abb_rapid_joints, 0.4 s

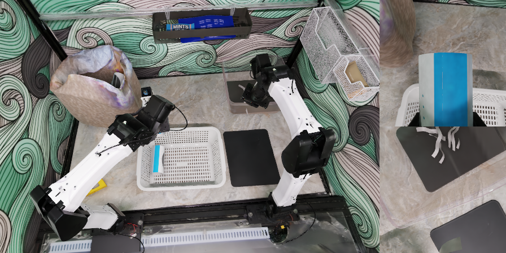R joints 7 107 104 -73 2 38, 402 -258 202, 27 0 -96, -49 -86 -14, 2. L joints -42 83 85 -58 -26 -40, 313 118 274, 67 -1 -74, 6 -100 7, 43. Camera -88 15 919, 49 -2 -87, -7 -100 -2
T_ROB_R: MoveAbsJ [7.2,106.6,104.4,-72.7,1.6,37.8], vmax, fine, tool0;
T_ROB_R: g_MoveTo 1.9;
T_ROB_L: MoveAbsJ [-42.4,83.2,85.0,-58.0,-26.5,-39.7], vmax, fine, tool0;
T_ROB_L: g_MoveTo 42.8;

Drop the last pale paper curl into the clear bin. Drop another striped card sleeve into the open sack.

T_ROB_R: MoveAbsJ [1.3,123.9,123.3,-57.3,2.7,14.3], vmax, fine, tool0;
T_ROB_R: g_MoveTo 0.0;
T_ROB_L: MoveAbsJ [-25.1,84.2,97.1,-52.7,-22.0,-19.9], vmax, fine, tool0;
T_ROB_L: g_MoveTo 41.0;
